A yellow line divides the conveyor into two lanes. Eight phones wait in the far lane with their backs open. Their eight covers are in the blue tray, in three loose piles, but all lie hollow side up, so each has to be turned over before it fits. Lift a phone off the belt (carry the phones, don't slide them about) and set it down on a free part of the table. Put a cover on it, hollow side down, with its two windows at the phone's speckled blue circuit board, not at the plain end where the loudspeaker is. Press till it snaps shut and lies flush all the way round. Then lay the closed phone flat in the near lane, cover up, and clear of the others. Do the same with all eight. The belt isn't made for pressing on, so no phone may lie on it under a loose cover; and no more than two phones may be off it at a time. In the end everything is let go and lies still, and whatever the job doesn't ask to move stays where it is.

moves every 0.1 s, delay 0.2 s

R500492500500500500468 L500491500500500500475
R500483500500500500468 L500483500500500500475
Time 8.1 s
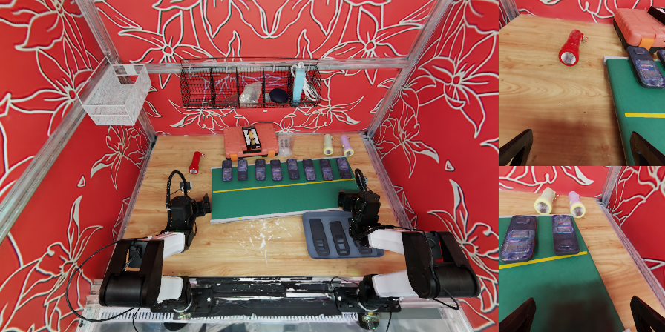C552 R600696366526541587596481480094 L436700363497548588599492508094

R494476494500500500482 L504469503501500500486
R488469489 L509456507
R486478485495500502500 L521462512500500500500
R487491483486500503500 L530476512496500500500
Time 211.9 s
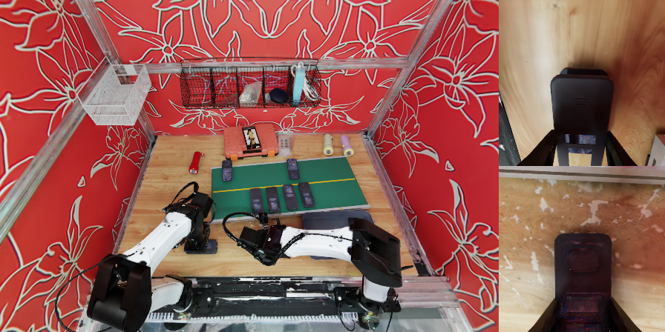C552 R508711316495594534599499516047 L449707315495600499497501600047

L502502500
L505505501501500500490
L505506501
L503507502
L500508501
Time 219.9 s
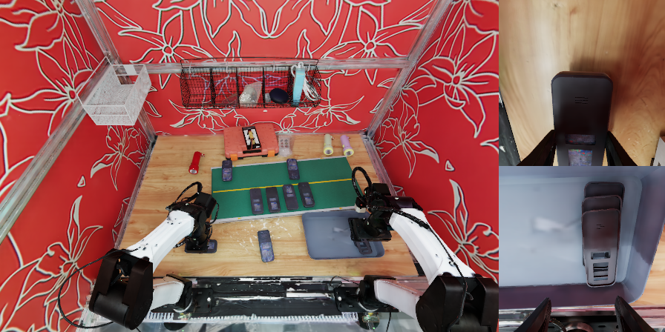C552 R592696318501600502600499503064 L449707315492600497498502600047

R505511497499498502500
R503510498
R502509498500499502500
R502508499
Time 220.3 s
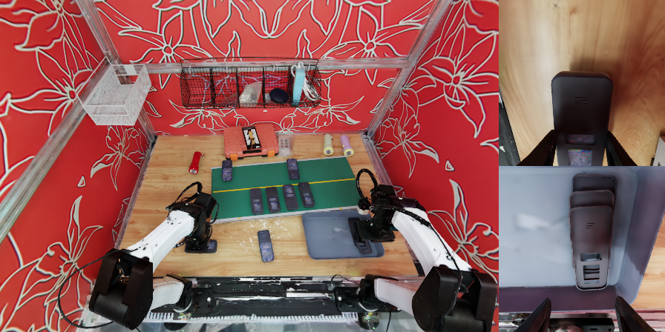C552 R596700317501600500600499505064 L449707315492600498498502600047

R502508499499500502500
R502508499
R502509498
R501506497
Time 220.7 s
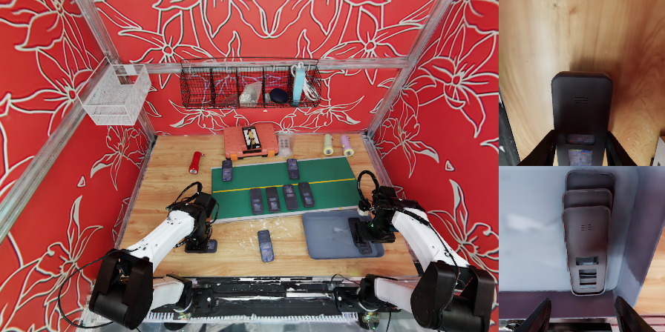C552 R597702318500600499600500506064 L449707315493600498498502600047

R499504498
R498501498
R498501498
R498501497
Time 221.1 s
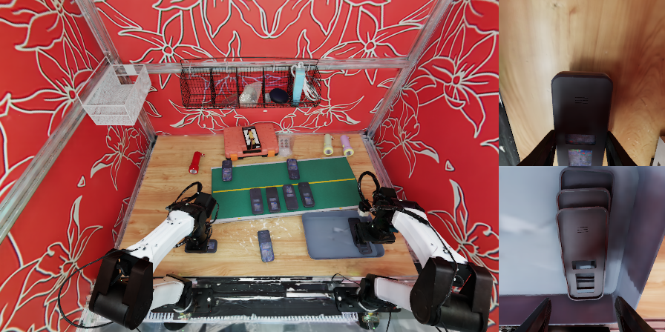C552 R598703318500600499600500506064 L449707315493600498498502600047

R497501497
R498501497
R498500498
hold
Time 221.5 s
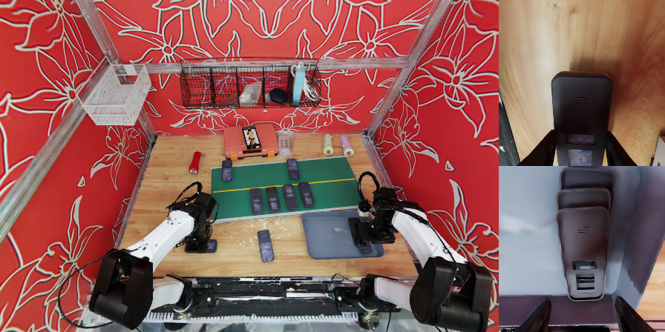C552 R598704317500600499600500506064 L449707315493600498498502600047

hold
hold
hold
hold
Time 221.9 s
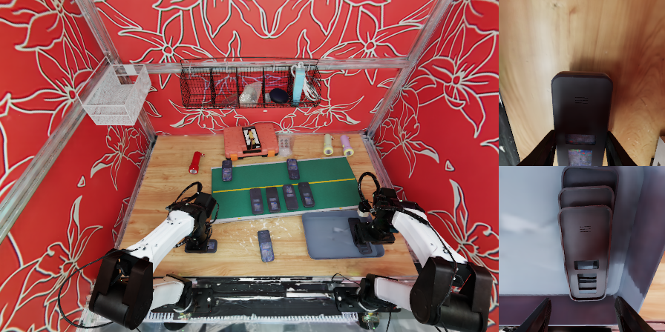C552 R597704317499600499600501506064 L449707315493600498498502600047

R501501499500499500500 L500492500500503500490
R503502498500498500500 L500483500500505500490
R504504498500496500500 L502470502500509500490
R504504499500495500500 L503462501499512500490
R503506501501496500500 L506467503498516501490
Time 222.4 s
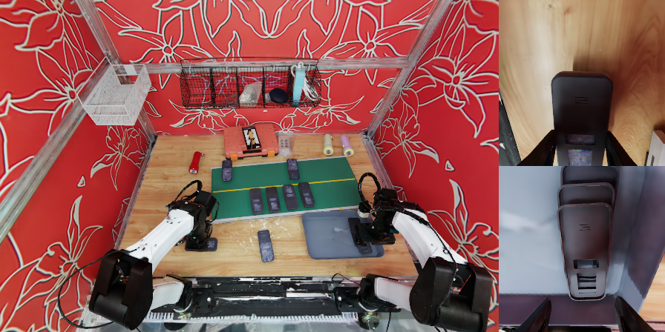C552 R598704317498600498600502506064 L450705316493600499500501600047

R502508503502497500500 L509477504497520502490
R501510503 L511489505496524503490
R501509505 L511496508495526503490
R501509505 L513499513496528503490
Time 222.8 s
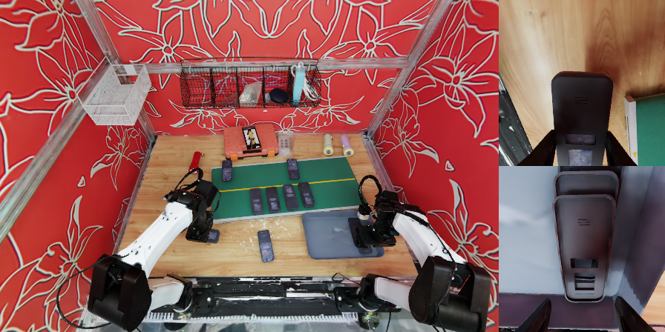C552 R598706315498600498600502509064 L453694321495600504515497599047

R501509506 L515499519498529502490
R501510504 L519500523499530502490
R501511504 L520501526500530502490
R501508504 L522501529501530501490
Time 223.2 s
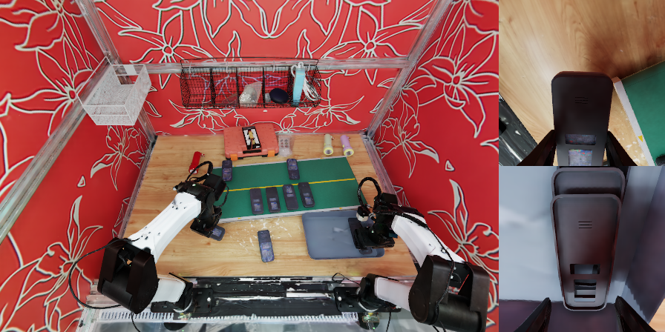C552 R598709316498600499599502510064 L459693327494600502543501590047

R501505504 L522501530502530501490
R501503505 L522500531502530501490
R501503504 L523501531502530501490
R500502503 L523501531502531501490
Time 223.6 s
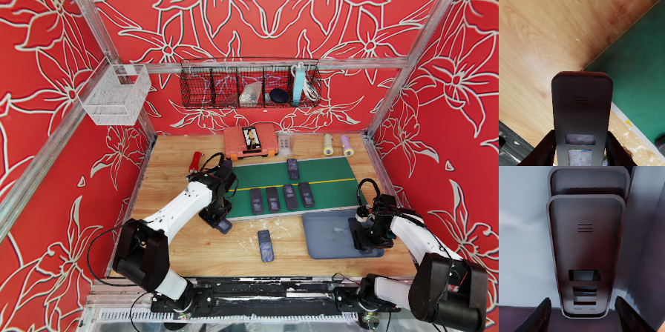C552 R598710316498600500599502510064 L466693335495600503566501575047

R500502502 L523501530502531501490
R500502502 L521502528502531501490
R500501502 L520502527502531500490
L518504523501531500490
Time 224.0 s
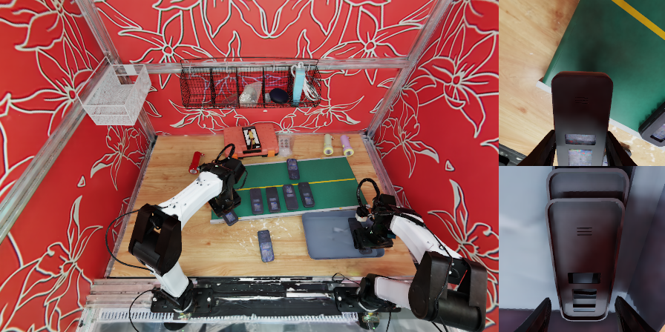C552 R599711316498600499599502510064 L472693345496600506585500553047

L517504521501531500490
L517506518501525500490
L518507518501518500490
L516509516501512499490
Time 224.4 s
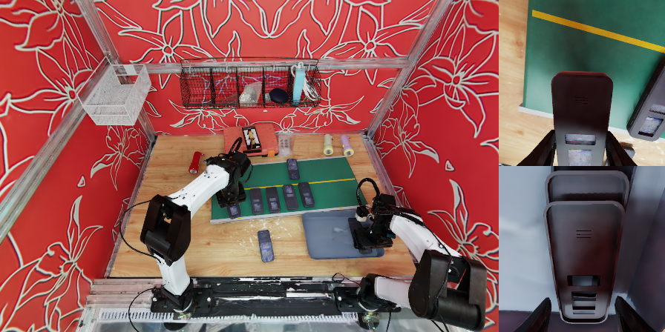C552 R599711316498600499599502510064 L476694352498600507596500528047

L515511514501508499490
L511512510500506499490
L510512509500505499490
L509511508501505499490
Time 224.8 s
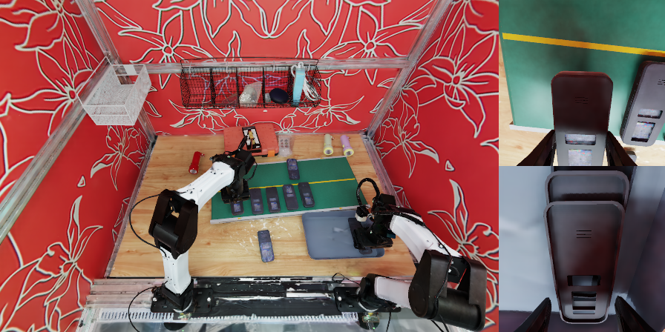C552 R599711316498600499599502510064 L479697355498600507598501520047

L509510507501504498490
L509510506501504498490
L508511506501504499490
L508513505501504499490
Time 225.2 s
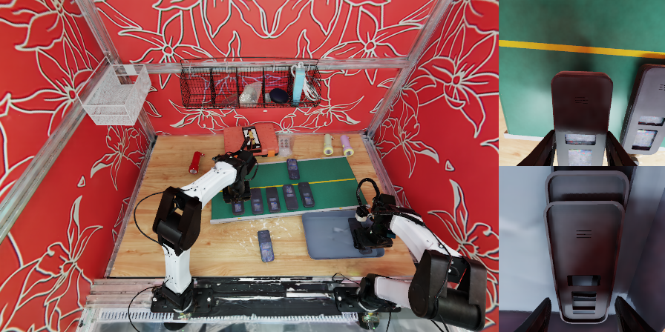C552 R599711316498600499599502510064 L480699357498600507599501517047

L507513505501504499490
L506511504500503499490
L504510502
L503509500
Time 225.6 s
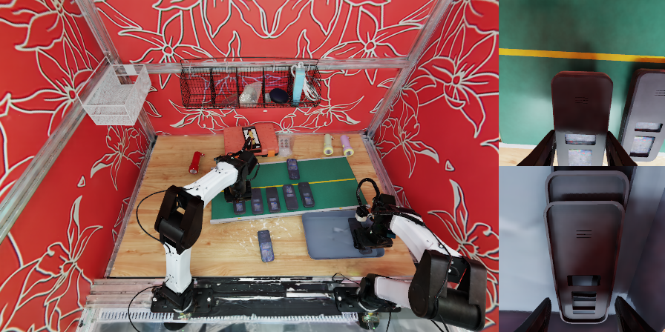C552 R599711316498600499599502510064 L481701358499600508599500514047

L503507500
L503506500
L503506500
L503506500
L502505499
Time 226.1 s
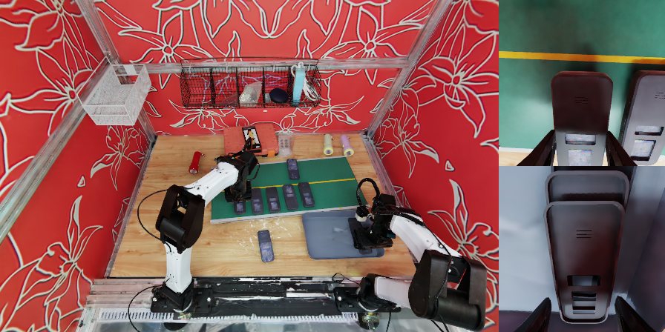C552 R599711316498600499599502510064 L482702358499600508599500514047

L501504498
L500502498
L499501498
hold
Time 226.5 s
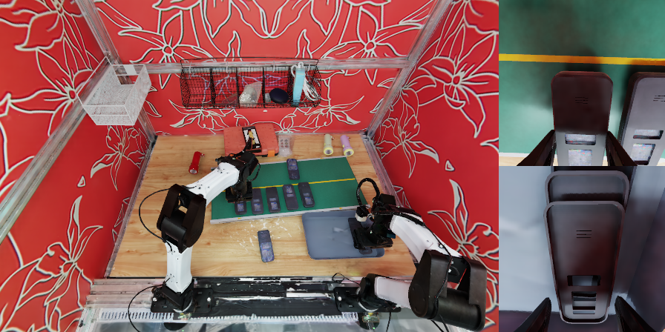C552 R599711316498600499599502510064 L482703358499600508599500513047

hold
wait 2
R500500500500500500460 L500501500
R500500500500500500460 L500502500
R500500500500500500460 L500504501
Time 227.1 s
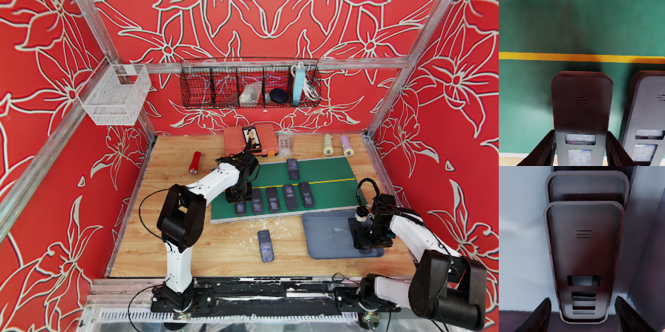C552 R599711316498600499599502510046 L482703358499600507599500513047

R500500500500500500460 L500504501
R500491500500500500460 L500505502
R500483500 L500506502
R500471500500500502490 L500505502
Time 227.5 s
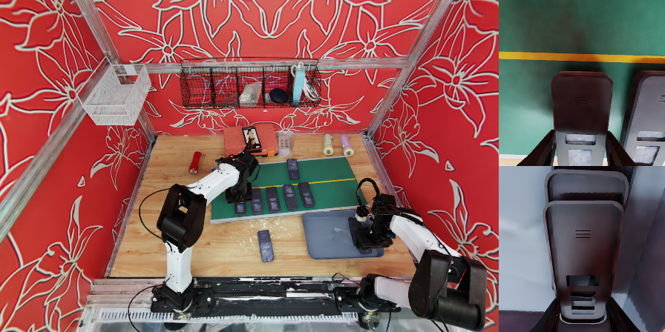C552 R599711316498600499599502510046 L482704358499600507599500513047

R499463498500500505490 L500504501
R492460498499500507490 L500502501501500500516
R484462496498500509490 L499502501501500500516
R475472495496499514490 L499501501501500500514
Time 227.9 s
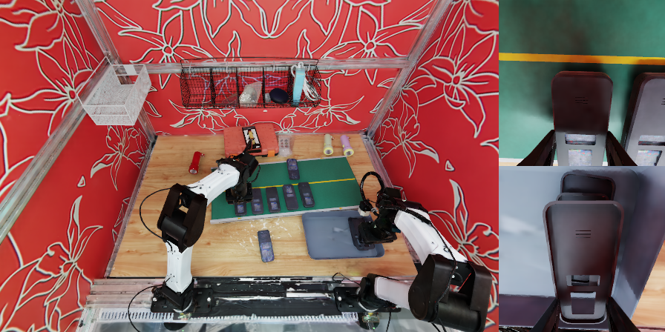C552 R599701319496600502599504509046 L482705358499600507599500513047

R470480495496500519490
R464487498496500523490 L500490501
R460491501496501526490 L499482501
R455492505497501528490 L503468499
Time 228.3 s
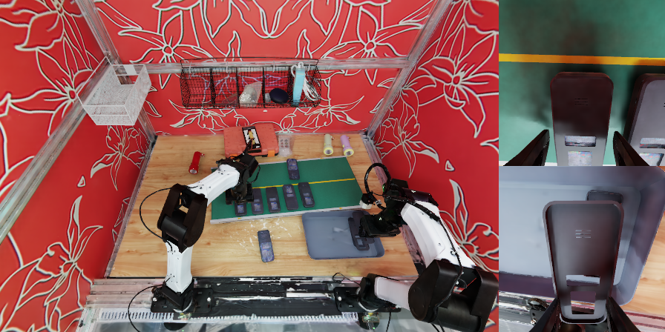C552 R593693320482598500598518509046 L482705358500600508599499513061

R451490508498501528490 L506456497
R449489510498501528490 L508460495501500494500
R448487511498502528490 L506469491500501489500
R449487512498502528490 L505476490500501481500
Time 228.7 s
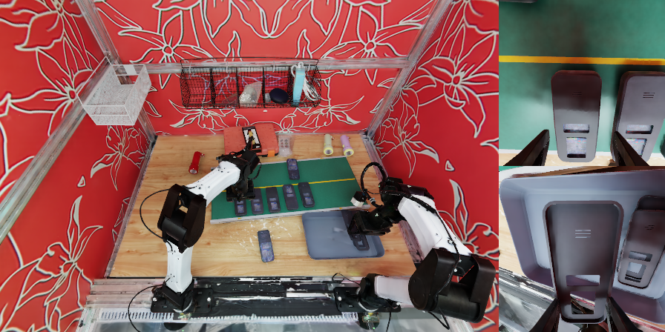C552 R581691322458591497590542508046 L485698359500600509599499511061

R449487513499503529490 L507481490500502476500
R449486515500503529490 L509483492500502472515
R449486515500503529490 L516481496502503470515
R449487514499503529490 L521479496503504468509
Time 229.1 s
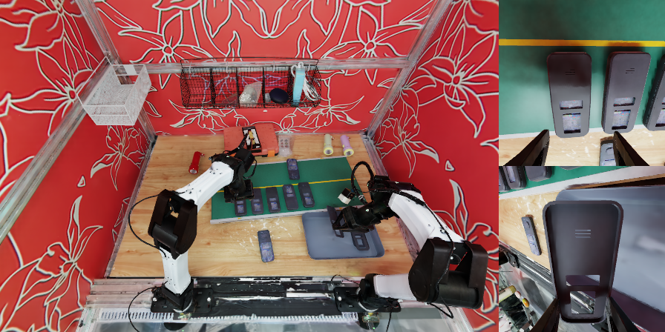C552 R567688325437578495577563506046 L484695354517598506598482511067

R450489513498503529490 L524478496504504467500
R451489513498503529490 L524477496504504466500
R451488513499503530490 L524475496505504466500
R451487514499503530490 L525474497505504465500
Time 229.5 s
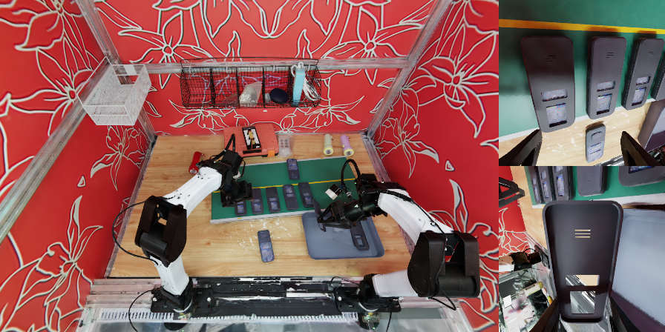C552 R552686329420560496560580504046 L488694351543590504590457511076

R452485515499502530490 L525472497506504465500
R454484517499502531490 L524471498506504465500
R456483518500502531490 L523469498506504465500
R462482516501502532490 L523468498505503465500
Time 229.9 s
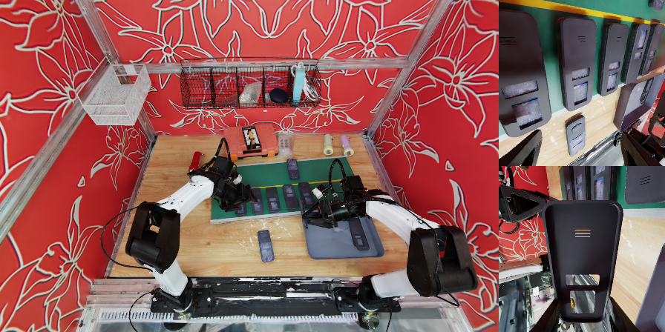C552 R538685331408538496538592499046 L493693348566575503574434509076

R465478516503501533490 L522467498505503464500
R467477514505500528490 L521466498506503464500
R466476510506499523490 L520464499506504464500
R467475504507498519490 L518463500507504464500
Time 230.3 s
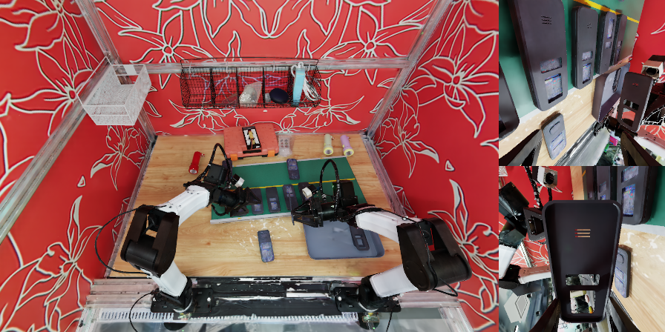C552 R530685336402520499520598493046 L498691345585553502553416509076

R470474501507498516490 L517462501508504463500
R475475500508499512490 L516464501508504466500
R483479502508501509490 L515466501507505469500
R489484503507503507490 L517467500508505476500
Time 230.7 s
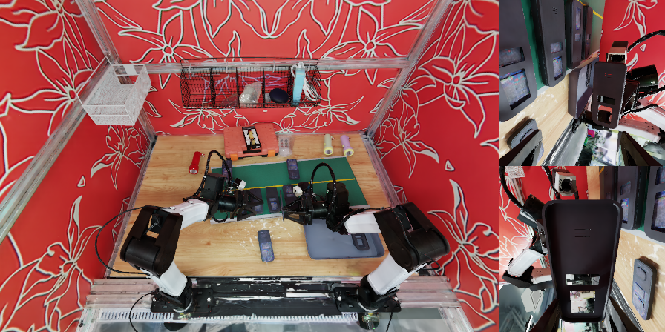C552 R521683337400507496508599492046 L503688343596527503526404509076

R491490504506503505490 L518467498508504481500
R491493503505503504490 L518469496509504486500
R491493502505503504490 L515474497508503489500
R491493503506503504490 L511482499506502492500
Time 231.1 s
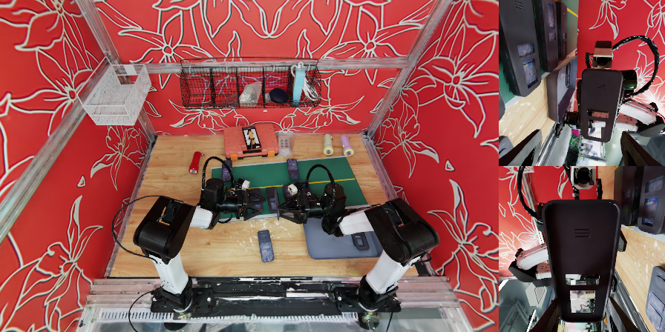C552 R518681336400503495504600494046 L508684344600510502509401507076

R490494503505503504490 L510488500504501494500
R493494503506503503490 L510490501503501495500
R496493504506503503490 L510490502504500495500
R498492504506503503490 L510490503504500495500
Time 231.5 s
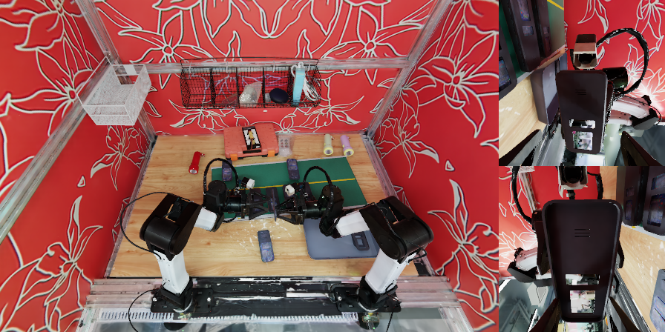C552 R515681336400502495503600493046 L511682343600505500505400505076

R498492504506503503490 L510489505504499495500
R498493504506503503490 L507488505505499495500
R499494504506503502490 L505488506505499496500
R499495503505502502490 L503488506505499496500
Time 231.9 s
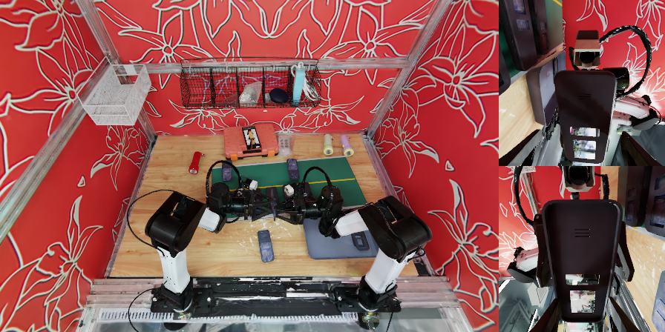C552 R515681336400501496502600494046 L514683342600503499503400506076

R499496501504501501490 L503489506505499497500
R499497500 L502490505505499497500
L502490505505500497500
L502492504504500497500
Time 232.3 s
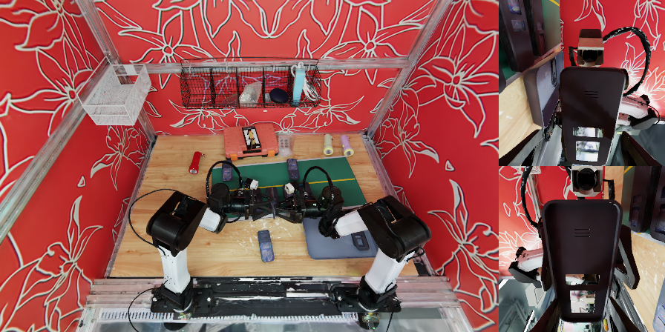C552 R515680337400500498500600497046 L514682342600502500502400506076

L501495502
L500498500
hold
hold
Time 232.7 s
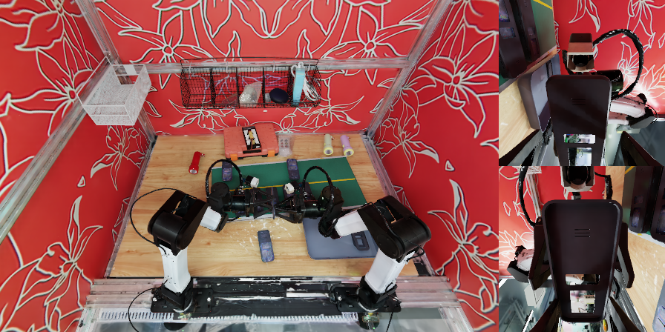C552 R514679337400500498500600499046 L514680343600499500499400502076

hold
hold
L500501500499500501460
L500501500499500501460
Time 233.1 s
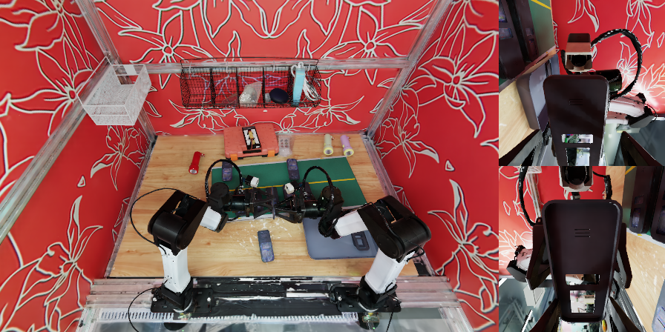C552 R514679337400500498500600499046 L514680343600499500499400501076

L500501500499500501460
L500500499500500500460
L500500500500500500460
L500500500500500500460
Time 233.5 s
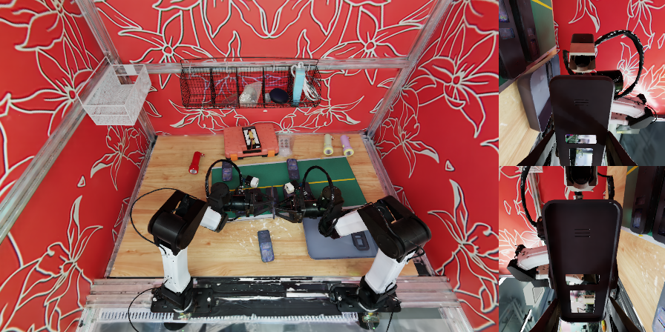C552 R514679337400500498500600500046 L514680344600499500499400502047

R501501500498500500524
R501501500498500500524
R500501500498500500522
hold
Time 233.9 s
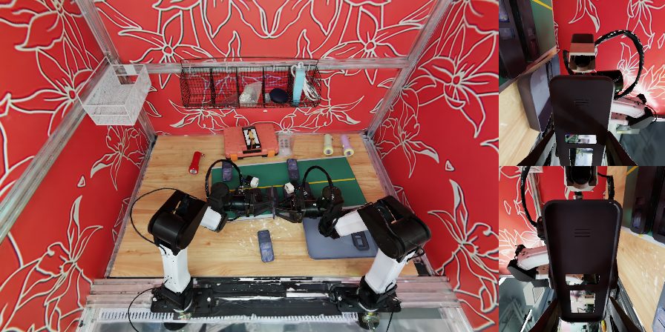C552 R514679337400500498500600500057 L514680344600499500499400502047

hold
hold
R509500500 L492501498
R518500499 L484502497
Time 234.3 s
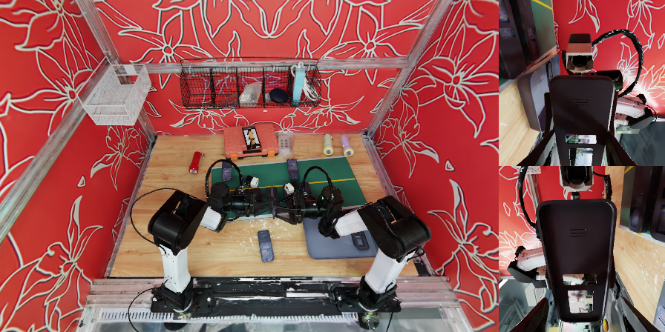C552 R514679337400500498500600497068 L514680344600499500499400502047

R525501497501500498500 L484505493500500504490
R529503494502499496500 L485505489501500508490
R524502491503498488500 L491503486502500515490
R519506489502496481500 L493505486501500520490
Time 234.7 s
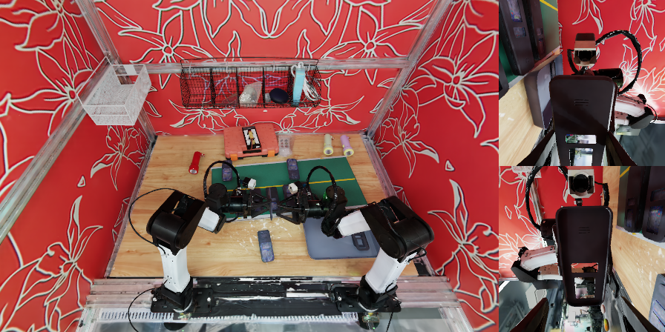C552 R519680338400501500501600497068 L512682343600502501502400504047

R517511489500496475500 L494514486498499526490
R518518489497496471500 L495522488496498529490
R523526486495497467500 L495528484494498531490
R528526483494498464500 L493530481494498532490
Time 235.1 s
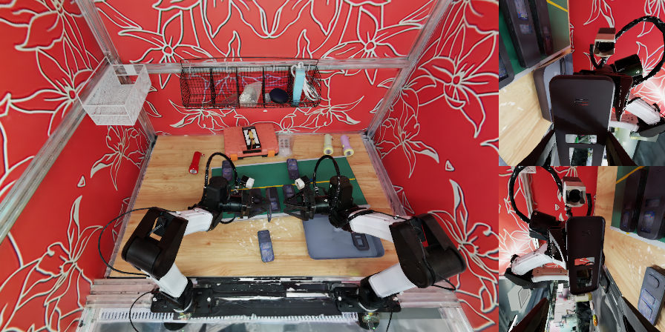C552 R523676338401513500513599505068 L510679340598517503517402500047

R532523480496498462500 L491528480494498532490
R534521478497497462500 L491524481496497532490
R535521477496497464500 L490520481497497531490
R535521478496497465500 L489518482498497531490
